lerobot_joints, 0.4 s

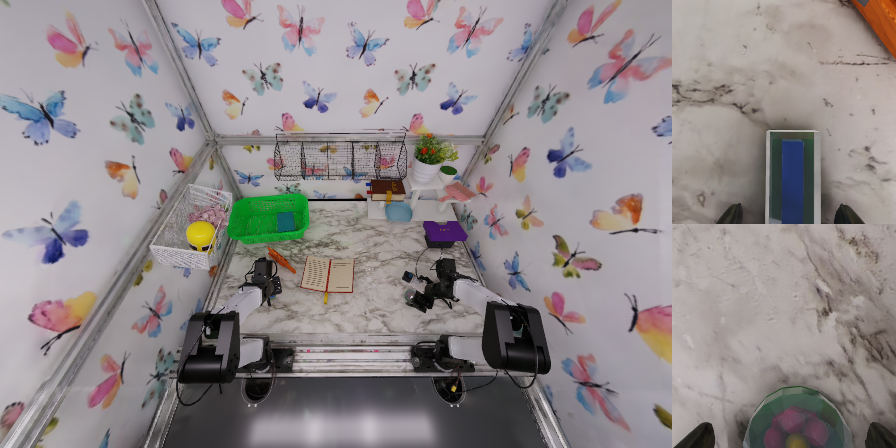R joints -6 77 30 -32 -26 -63, 221 -251 26, 23 43 -88, 87 -50 -2, 77. L joints 0 74 25 -14 -7 -14, 259 326 24, 46 13 -88, 26 -97 0, 49. Camera -124 59 888, 64 0 -77, 0 -100 0
{"right_j1.pos": -5.6, "right_j2.pos": 76.6, "right_j3.pos": 30.5, "right_j4.pos": -32.4, "right_j5.pos": -26.0, "right_j6.pos": -63.3, "right_grip.pos": 80, "left_j1.pos": 0.3, "left_j2.pos": 73.5, "left_j3.pos": 25.4, "left_j4.pos": -14.4, "left_j5.pos": -7.4, "left_j6.pos": -13.6, "left_grip.pos": 51}

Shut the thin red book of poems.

{"right_j1.pos": -13.3, "right_j2.pos": 68.4, "right_j3.pos": 37.3, "right_j4.pos": -52.1, "right_j5.pos": -28.5, "right_j6.pos": -70.4, "right_grip.pos": 82, "left_j1.pos": -1.8, "left_j2.pos": 59.5, "left_j3.pos": 31.4, "left_j4.pos": -37.0, "left_j5.pos": -8.3, "left_j6.pos": -15.9, "left_grip.pos": 52}
